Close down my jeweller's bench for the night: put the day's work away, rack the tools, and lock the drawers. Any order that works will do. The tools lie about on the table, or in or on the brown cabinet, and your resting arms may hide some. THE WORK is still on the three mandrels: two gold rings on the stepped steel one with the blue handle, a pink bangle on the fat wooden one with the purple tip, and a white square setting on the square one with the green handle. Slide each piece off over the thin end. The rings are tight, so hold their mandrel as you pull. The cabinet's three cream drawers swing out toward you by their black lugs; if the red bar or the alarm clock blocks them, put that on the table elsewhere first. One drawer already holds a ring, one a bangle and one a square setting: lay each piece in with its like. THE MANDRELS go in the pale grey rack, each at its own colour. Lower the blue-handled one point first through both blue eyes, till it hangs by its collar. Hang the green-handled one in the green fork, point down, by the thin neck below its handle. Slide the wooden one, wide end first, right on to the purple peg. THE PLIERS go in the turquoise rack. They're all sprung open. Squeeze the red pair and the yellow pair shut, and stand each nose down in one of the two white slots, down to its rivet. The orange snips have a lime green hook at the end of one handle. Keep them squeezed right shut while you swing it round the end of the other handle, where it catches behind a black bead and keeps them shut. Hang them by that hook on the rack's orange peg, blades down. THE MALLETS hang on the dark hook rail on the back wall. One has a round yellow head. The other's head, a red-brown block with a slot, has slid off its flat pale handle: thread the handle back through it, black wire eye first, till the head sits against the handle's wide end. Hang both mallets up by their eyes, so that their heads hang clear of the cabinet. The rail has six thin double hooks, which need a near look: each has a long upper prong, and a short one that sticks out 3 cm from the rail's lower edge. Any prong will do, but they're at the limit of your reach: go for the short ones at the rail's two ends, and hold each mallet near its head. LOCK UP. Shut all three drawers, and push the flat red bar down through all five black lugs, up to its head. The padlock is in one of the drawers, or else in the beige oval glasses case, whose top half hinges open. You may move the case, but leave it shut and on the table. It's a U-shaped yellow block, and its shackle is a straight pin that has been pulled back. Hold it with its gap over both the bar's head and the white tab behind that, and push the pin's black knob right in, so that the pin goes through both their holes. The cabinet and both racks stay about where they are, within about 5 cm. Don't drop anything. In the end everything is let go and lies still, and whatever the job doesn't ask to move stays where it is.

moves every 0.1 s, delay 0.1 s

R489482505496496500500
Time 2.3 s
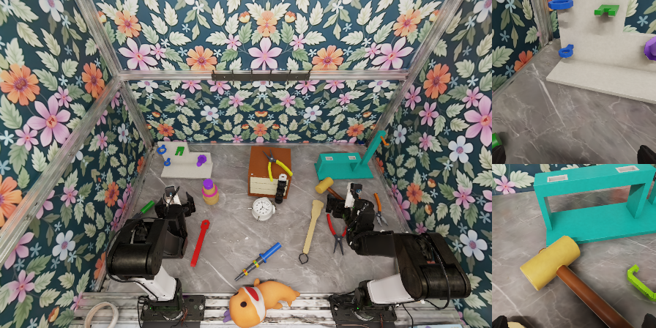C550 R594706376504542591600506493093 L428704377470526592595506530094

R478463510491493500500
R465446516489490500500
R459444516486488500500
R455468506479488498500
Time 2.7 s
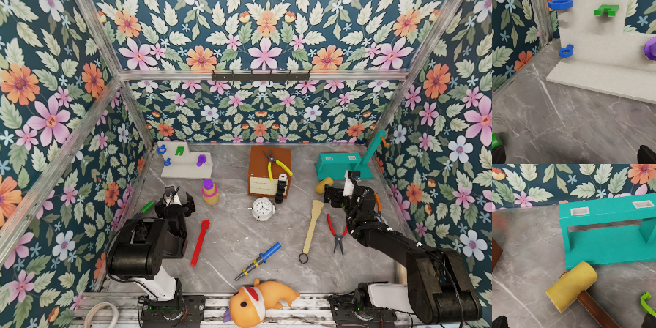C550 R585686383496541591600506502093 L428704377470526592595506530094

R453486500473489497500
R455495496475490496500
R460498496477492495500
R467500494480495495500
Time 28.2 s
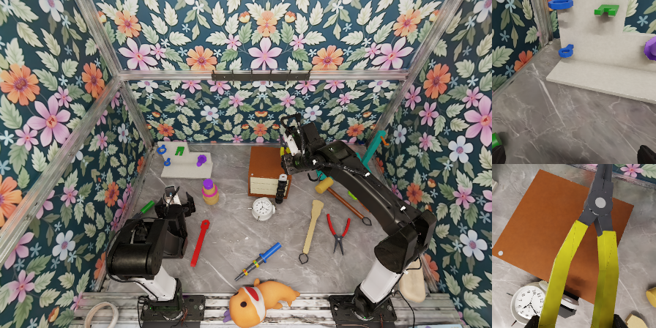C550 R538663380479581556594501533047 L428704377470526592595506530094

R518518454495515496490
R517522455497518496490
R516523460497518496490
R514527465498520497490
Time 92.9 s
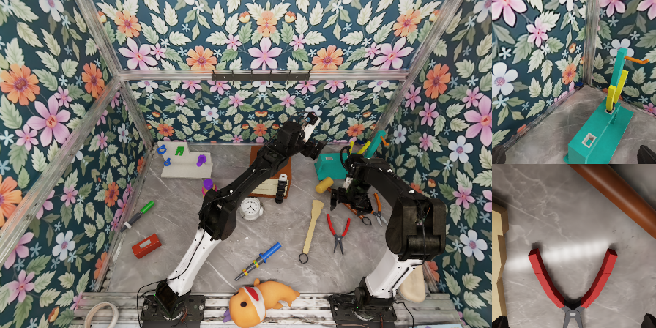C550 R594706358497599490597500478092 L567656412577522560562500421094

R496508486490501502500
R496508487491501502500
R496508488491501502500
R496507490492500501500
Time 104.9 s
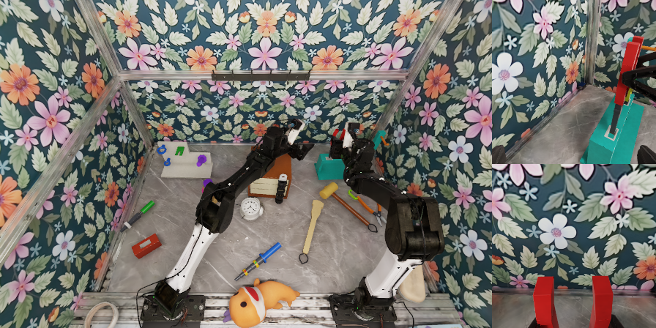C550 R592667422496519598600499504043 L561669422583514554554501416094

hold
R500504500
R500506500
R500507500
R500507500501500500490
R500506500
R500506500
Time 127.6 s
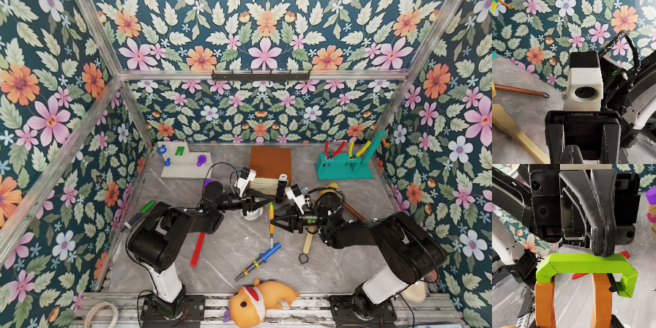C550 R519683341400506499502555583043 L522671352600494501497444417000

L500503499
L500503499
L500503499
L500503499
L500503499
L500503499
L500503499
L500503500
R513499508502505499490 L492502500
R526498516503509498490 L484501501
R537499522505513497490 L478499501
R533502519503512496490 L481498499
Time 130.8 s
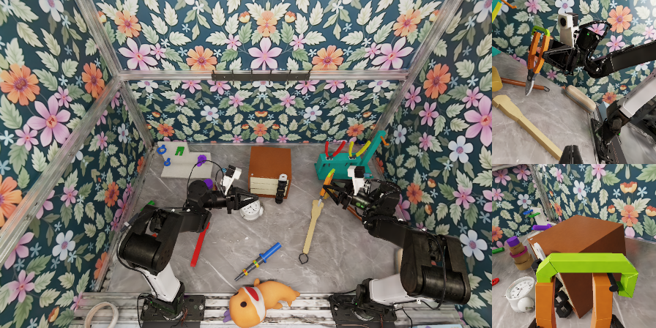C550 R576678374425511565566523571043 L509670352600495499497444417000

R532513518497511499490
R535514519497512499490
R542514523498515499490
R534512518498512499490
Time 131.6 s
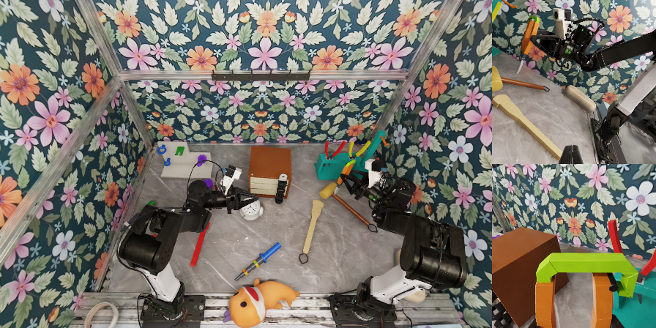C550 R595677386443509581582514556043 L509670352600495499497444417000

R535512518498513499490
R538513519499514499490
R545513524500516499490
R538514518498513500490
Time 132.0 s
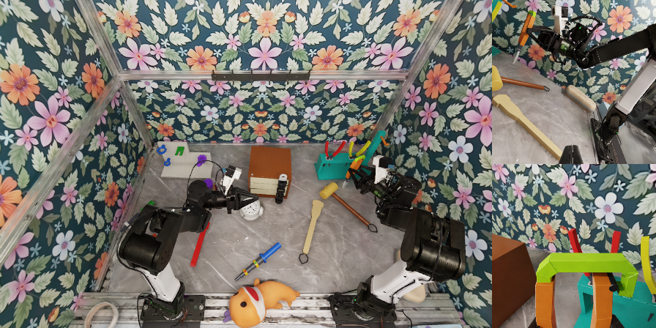C550 R605677392453507588588509546043 L509670352600495499497444417000

R538513518499513500490
R539511519500514499490
R546511523500516499490
R538514517498513500490
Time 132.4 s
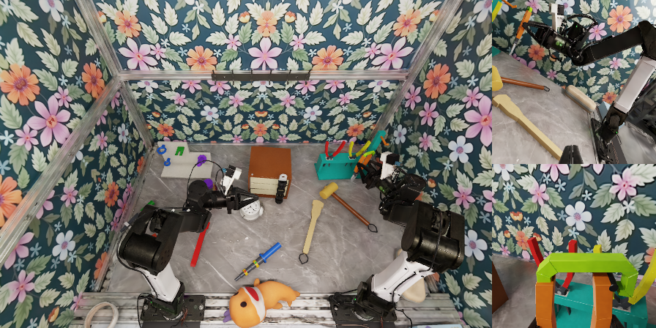C550 R615676398464504593593505536043 L509670352600495499497444417000

R539514517499514500490
R542514519499515500490
R546515522500516500490
R540516517498514500490
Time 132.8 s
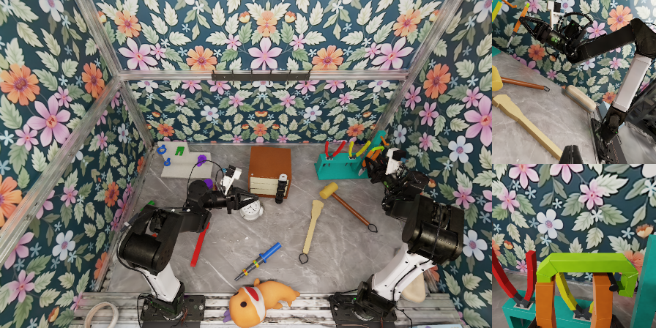C550 R625675405476501597597501524043 L509670352600495499497444417000

R536516513498513501490
R532516511498511501490
R531517511498511501490
R529519510497510501490
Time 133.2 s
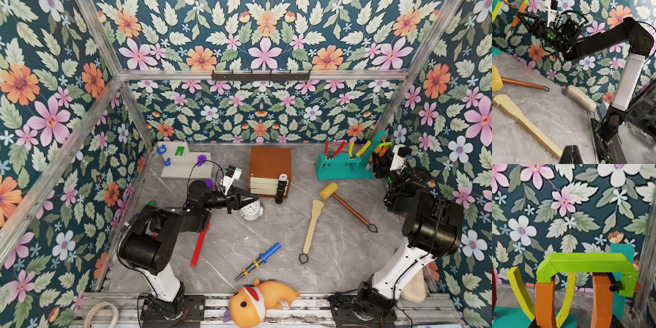C550 R633674409485498599599498515043 L509670352600495499497444417000

R526519508496509502490
R523518507496507502490
R521519505496507502490
R521520505496506502490
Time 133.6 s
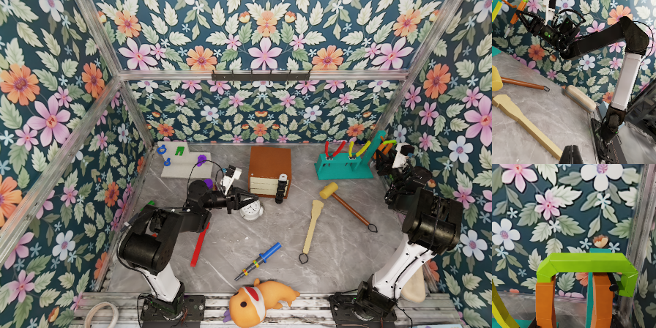C550 R637673411490496599599496510043 L509670352600495499497444417000

R520521505496506503490
R520521505496506503490
R517520503495505503490
R515520502495504503490
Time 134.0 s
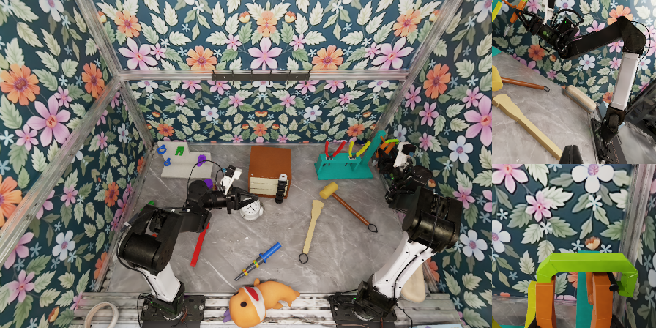C550 R639674412493495600600495507043 L509670352600495499497444417000

R513520501495504503490
R512521501495504503490
R512522500494503503490
R511523500494503504490
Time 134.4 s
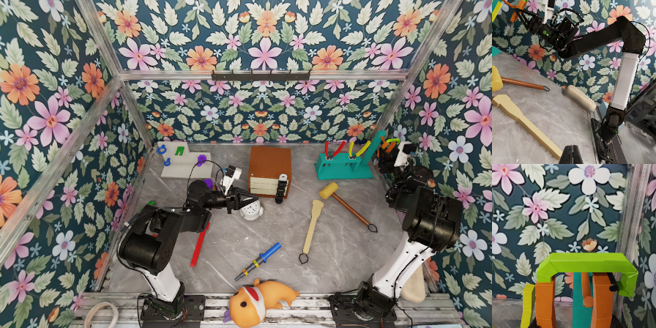C550 R640674413494495600600495505043 L509670352600495499497444417000

R509520500495502504490
R506515500496502503490
R502509501497501502490
R500504500
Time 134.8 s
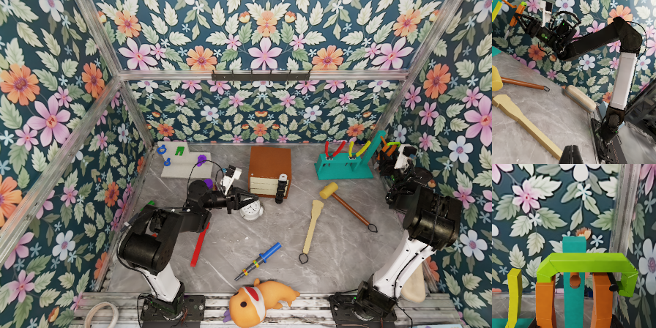C550 R643678413497498600600497503043 L509670352600495499497444417000

hold
hold
hold
hold
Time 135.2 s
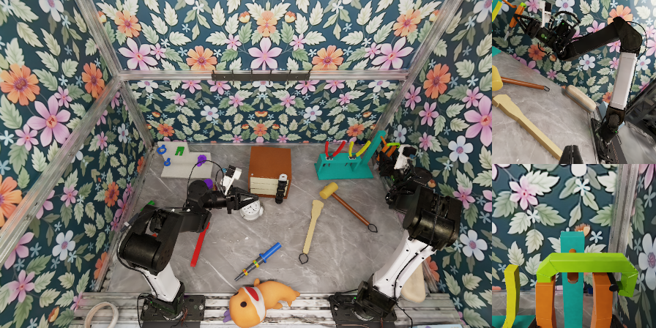C550 R643679413497499600600498503043 L509670352600495499497444417000

hold
R498499506
R497499513
R497498518
R497500521
R494503521
R495504521
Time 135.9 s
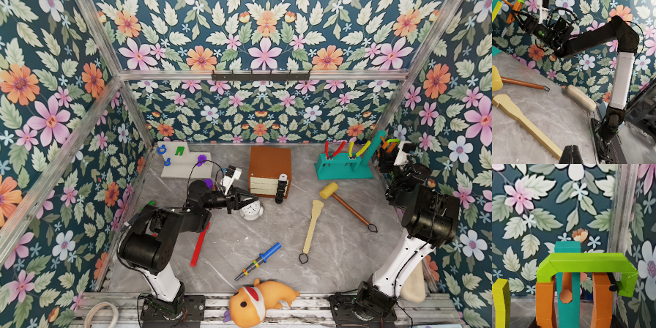C550 R643678418498498600600498502043 L509670352600495499497444417000

R496504515
R496504513
R496503512
R496503513
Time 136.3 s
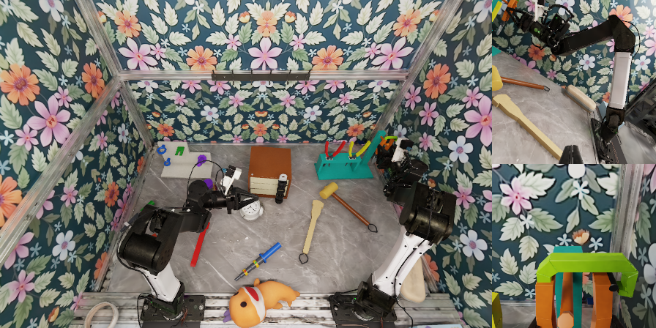C550 R643678422498499600600498502043 L509670352600495499497444417000

R495505511
R495509508
R495508506
R496508505
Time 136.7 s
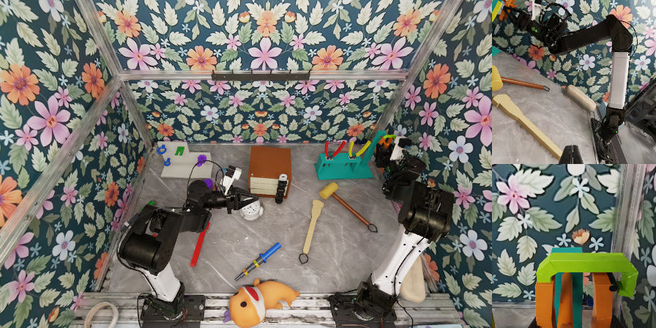C550 R643680424498500600600499502043 L509670352600495499497444417000

R495507504
R495504504
R495502503
R495498503502498499490
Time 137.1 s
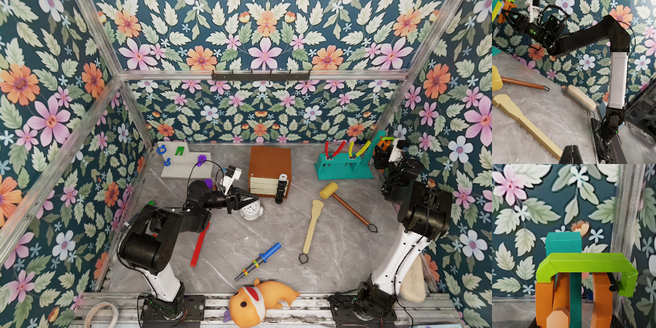C550 R644683424498501600600500502043 L509670352600495499497444417000

R494496503502498499490
R494496503502498499490
R494496503502498499490
R495496503502498499490
R496497502
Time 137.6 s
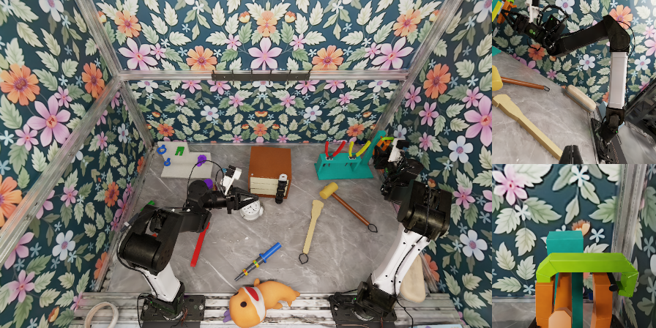C550 R643683424498501600600500502043 L509670352600495499497444417000

R498498501
hold
hold
hold
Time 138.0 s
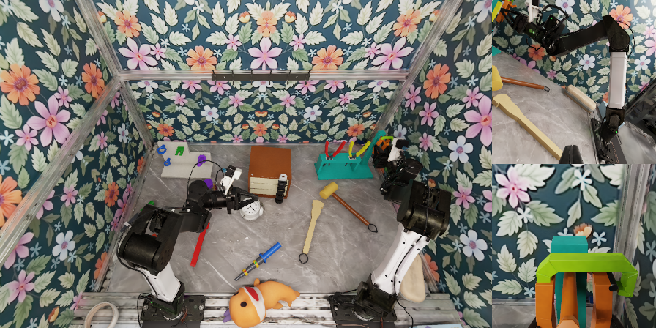C550 R643682425497500600600499503043 L509670352600495499497444417000

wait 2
R500501500500500500520
R500501500500500500520
R500501500500500500518
hold
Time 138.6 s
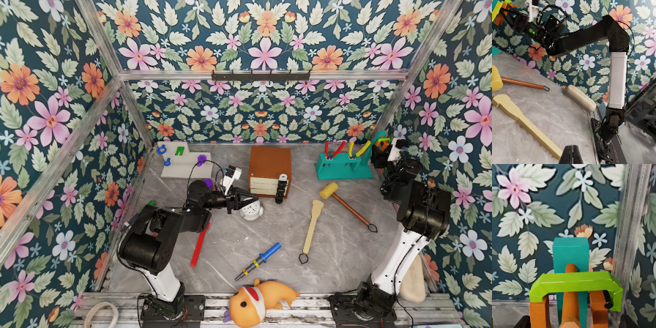C550 R643681425497499600600498503061 L509670352600495499497444417000

R500502500
R500503500
R501503485
R503504470
R502504464
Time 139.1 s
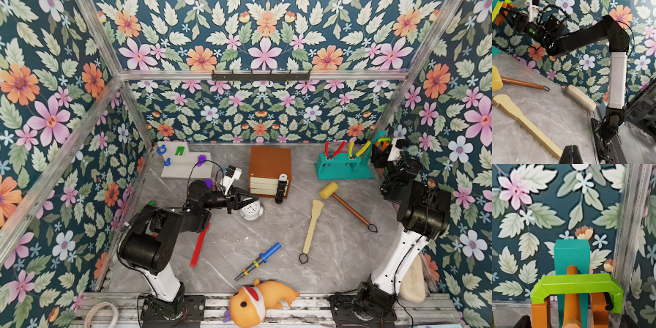C550 R641684423496500600600499504061 L509670352600495499497444417000

R499497462496500498500
R495485465496498494500
R484485471490495491493
R477496476484493490493
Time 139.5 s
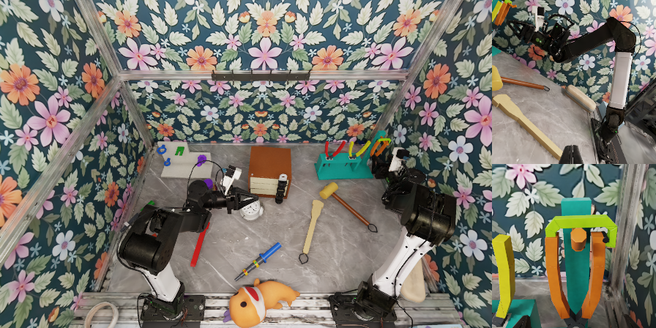C550 R640685413495506600600498506059 L509670352600495499497444417000

R475511478477492490492
R473523478473492491500
R470531477470491492493
R468531476469490492495
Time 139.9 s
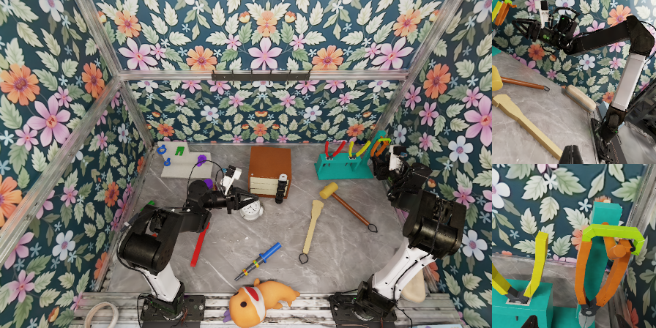C550 R634686409490525596598489514049 L509670352600495499497444417000

R469526476470491491494
R472519476471491490500
R473516475472492490500
R474517473472492490500
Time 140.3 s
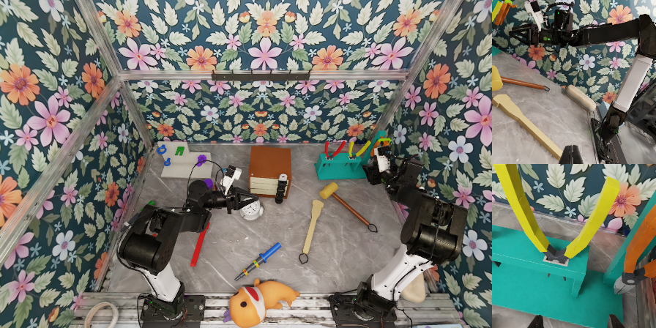C550 R625692405483551585595487527043 L509670352600495499497444417000

R474519470471492490500
R474519469471492490500
R474517468471492489500
R475517467471492489500
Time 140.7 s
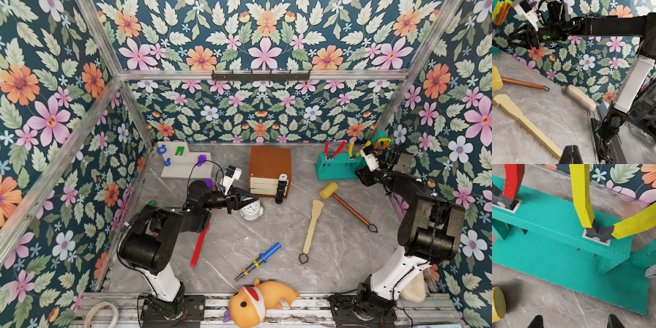C550 R617697401483571568591485538043 L509670352600495499497444417000

R476519466470492489500
R477523465469492490500
R478527464467492490500
R478529462466492490500
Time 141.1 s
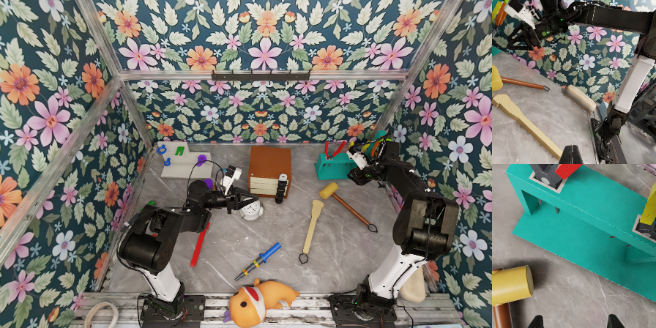C550 R609699397486586550586486550043 L509670352600495499497444417000

R486522466474495493500
R488518466476496493500
R491514467478496494500
R490512471479496494500
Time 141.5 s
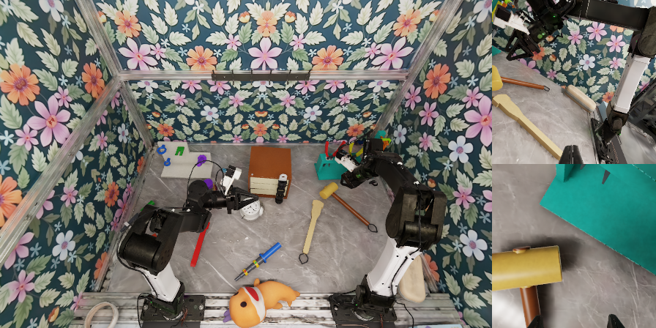C550 R604704392490595531582490556043 L509670352600495499497444417000

R491510474483496495500
R492510474483496496500
R495508475484497496500
R494507478485497496500
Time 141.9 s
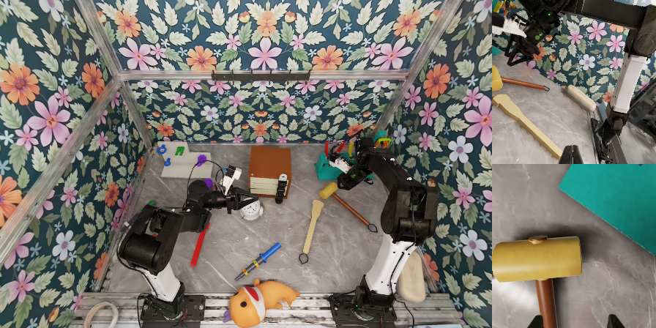C550 R601706390493598520580493560043 L509670352600495499497444417000

R493507477485497496500
R493506476485497497500
R494506477485497497500
R496505478487498497500
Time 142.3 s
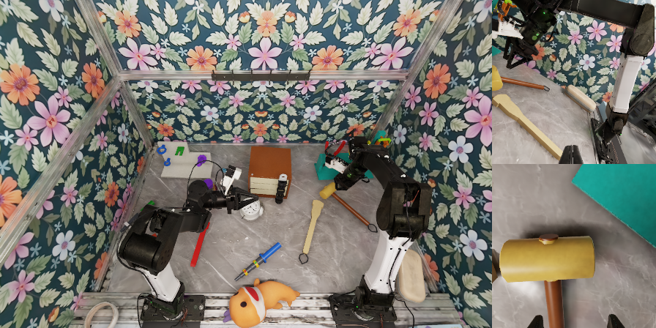C550 R598708389496599513578495563043 L509670352600495499497444417000

R498503479489499498500
R499502480491499499500
R500501482492500499500
R500501484493500499500
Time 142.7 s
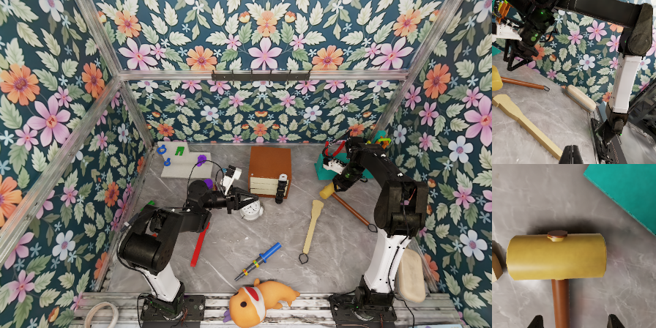C550 R598708388497600509577497564043 L509670352600495499497444417000

R500501484493500500500
R500500486494500500500
R500500489496500500500
R500500493
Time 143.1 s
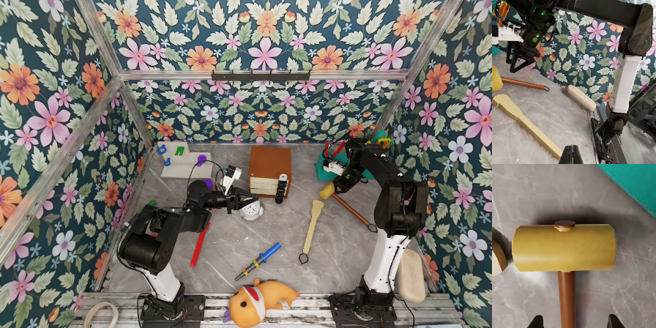C550 R598708385497600504577499564043 L509670352600495499497444417000

R500499496
R500499498
hold
hold
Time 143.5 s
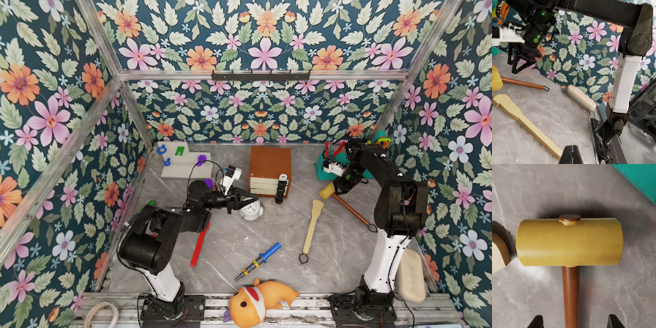C550 R598708384497600503577500564043 L509670352600495499497444417000

hold
R499511500
R499521500
R499527501
R499524506
R499517509
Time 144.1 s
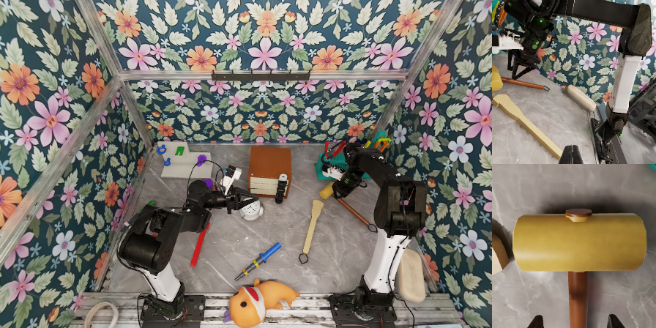C550 R598714382497600501577501564043 L509670352600495499497444417000

R499516509
R499518507
R499520505
R499520504
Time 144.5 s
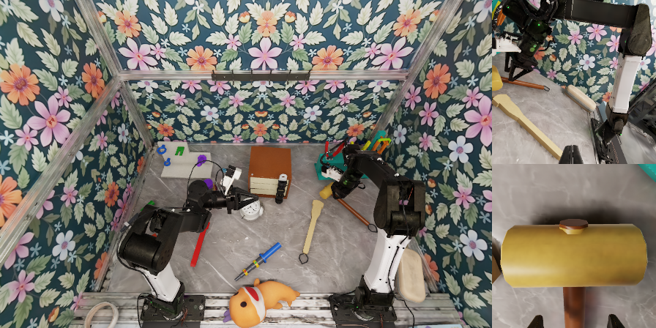C550 R597717383497600504577500564043 L509670352600495499497444417000

R499520504
R499519503
R499519503
R499516503
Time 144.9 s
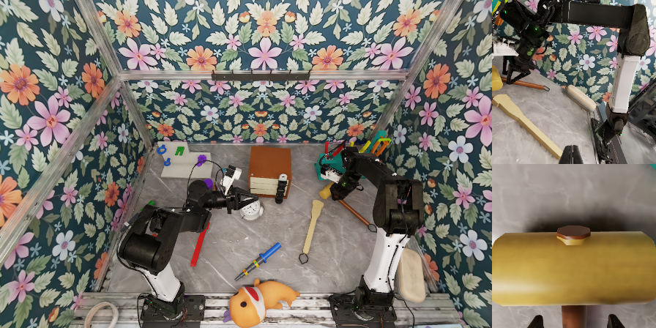C550 R597720384497600504577500564043 L509670352600495499497444417000

R499513503
R499511503
R500510502
R500510501
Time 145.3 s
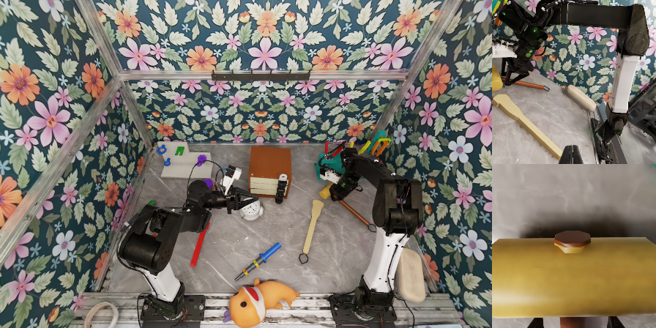C550 R597721384497600504576499564043 L509670352600495499497444417000

R500510501
R500509500
R500506500
hold
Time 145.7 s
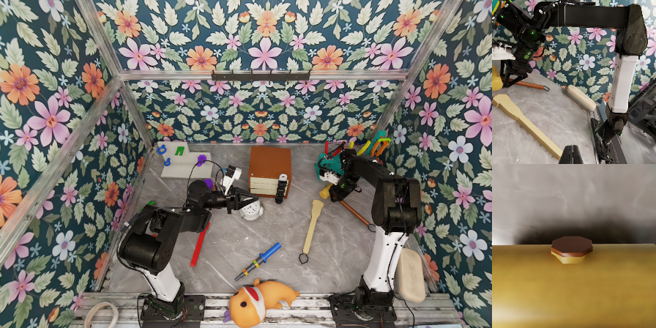C550 R597723384497600503576500564043 L509670352600495499497444417000

hold
hold
hold
R500499500499500500460
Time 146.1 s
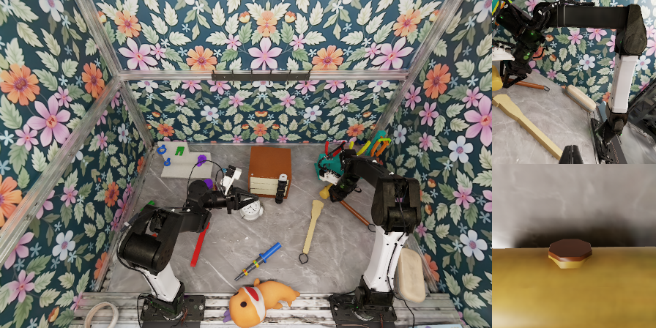C550 R597723384497600504577500564043 L509670352600495499497444417000

R500499500499500500460
R500499500499500500478
R500499500500500500484
R500499500500500500484
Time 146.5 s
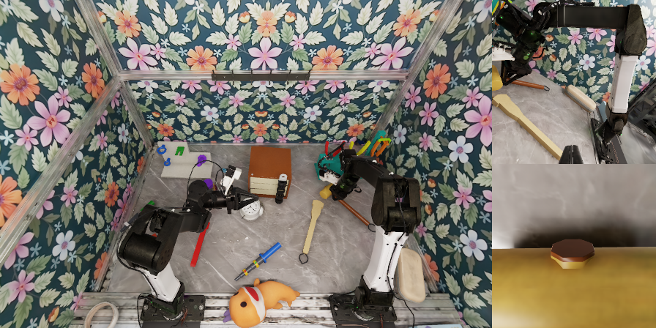C550 R597723384497600504577500564017 L509670352600495499497444417000

R500499500500500500484
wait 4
R500484500 L501499498506499500514
R500469500 L502498495512499499510
R500462501 L502498494514499499507
R500454501 L502497493518499499507
R499448498 L503495492521499499509
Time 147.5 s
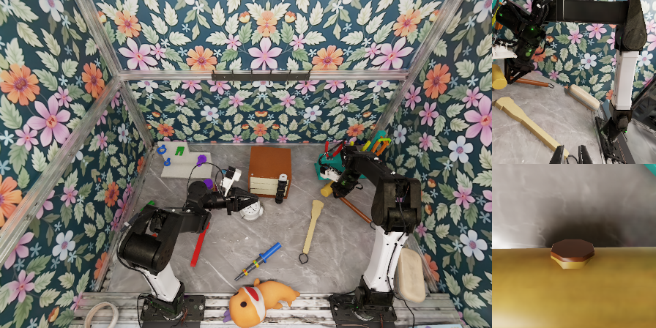C550 R597717385497600502577501564017 L509671352600495499497452413013

R499448497 L504495492520499499506
R497448495505503503490 L504493490523498499510
R495450490508507505490 L503491489526498498510
R491456486511512509490 L503490488529498498515
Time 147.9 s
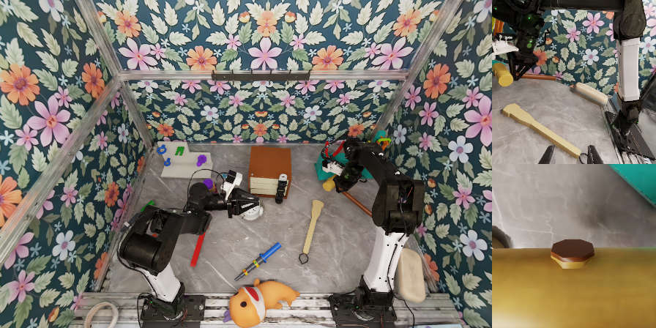C550 R597707384497600502578501563017 L510672349600496498496468405027

R487462486514516513490 L504489489531497498510
R483470486515517516490 L504490489531497498510
R481473493516518518490 L504489488532497498506
R478473499517518520490 L503490489531497498500
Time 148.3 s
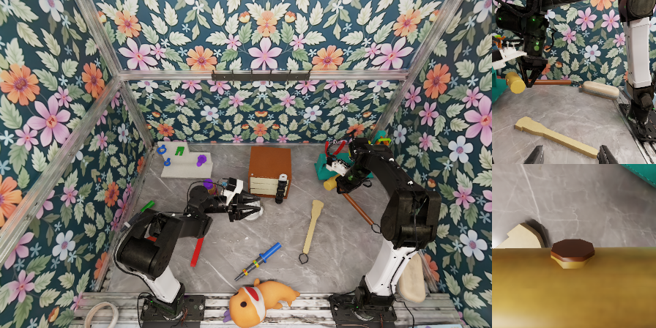C550 R592699376487599510586506551017 L511671346600495497497495400042

R476471502518518521490 L503491489531497498500
R474469501518518522490 L503492489531497498500
R472467501517517523490 L504492489531497498500
R470465501516516525490 L504491489531497498500
